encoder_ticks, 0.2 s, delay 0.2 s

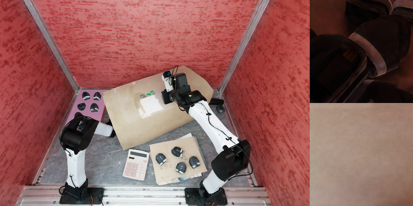R joints 25 94 95 -39 -1 0, 428 -107 295, 71 33 -62, 42 -91 -1, 0. L joints -20 119 54 35 34 18, 422 44 37, 47 -77 -43, -86 -52 0, 36. Camera -122 -45 878, 64 -1 -77, 0 -100 1
2330,3119,3133,1604,2039,2053,0,1817,3406,2660,2445,2436,2253,36

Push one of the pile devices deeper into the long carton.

2328,3129,3134,1583,2036,2052,0,1794,3464,2740,2398,2447,2267,35
